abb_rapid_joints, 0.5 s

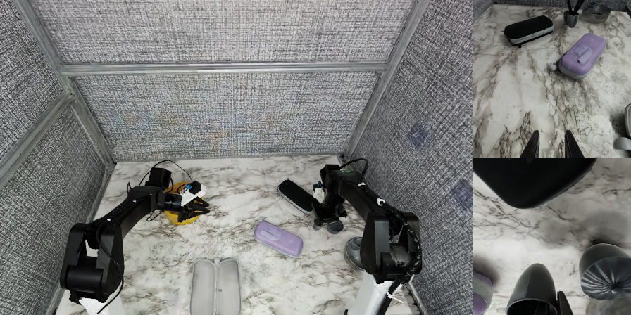R joints -4 110 85 -66 0 -7, 352 -325 70, -2 1 -100, 6 -100 -1, 7. L joints -8 110 78 -34 60 62, 387 100 142, 7 -89 -45, -100 -9 2, 21. Camera -64 19 864, 69 -4 -72, -5 -100 1
T_ROB_R: MoveAbsJ [-3.9,110.3,84.8,-65.7,-0.3,-7.0], vmax, fine, tool0;
T_ROB_R: g_MoveTo 6.8;
T_ROB_L: MoveAbsJ [-8.3,110.5,78.5,-34.1,60.4,61.8], vmax, fine, tool0;
T_ROB_L: g_MoveTo 21.3;

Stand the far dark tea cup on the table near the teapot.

T_ROB_R: MoveAbsJ [-3.3,111.6,81.8,-60.4,-0.3,-8.0], vmax, fine, tool0;
T_ROB_R: g_MoveTo 0.0;
T_ROB_L: g_MoveTo 22.3;
